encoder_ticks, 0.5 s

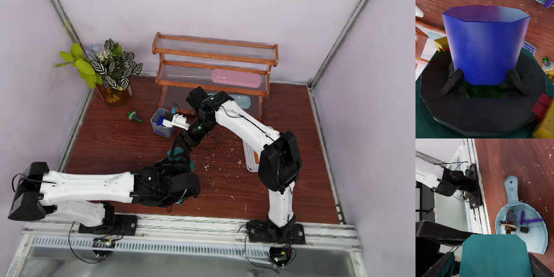R joints 43 111 101 -69 -52 -16, 213 63 200, -44 66 -61, 69 -18 -70, 68. L joints -78 75 55 -44 -57 100, 190 59 193, 87 -7 -49, -9 95 -29, 58. Camera -135 -40 883, 51 0 -86, 4 -100 2
2542,3316,3195,1264,1461,1867,68,1159,2901,2670,1553,1398,3189,58

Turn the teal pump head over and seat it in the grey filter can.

2541,3322,3189,1272,1460,1861,17,1157,2900,2670,1552,1394,3188,18
